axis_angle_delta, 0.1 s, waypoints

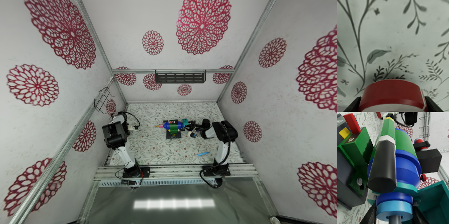R 356 -99 105, 27 96 -6, 20 1 98, 39. L 323 460 32, -3 16 -99, -97 -23 -1, 70. Camera -137 65 878, 65 -1 -76, -2 -100 0

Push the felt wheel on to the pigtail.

right position: 0.0 0.0 0.0; rotation: -0.07 0.09 -0.99 0.3; gripper: 0.0
left position: 6.8 -7.2 5.8; rotation: -0.56 -0.74 -0.37 30.9; gripper: 2.8
